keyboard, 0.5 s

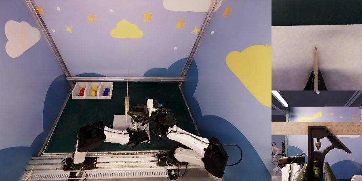R -15 471 296, -87 -49 -1, -2 1 100, 27. L 1 863 376, -1 64 77, 100 1 0, 7. Camera 891, 2 74 67, 100 -3 0

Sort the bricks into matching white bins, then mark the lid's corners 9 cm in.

R> x27 L> x7
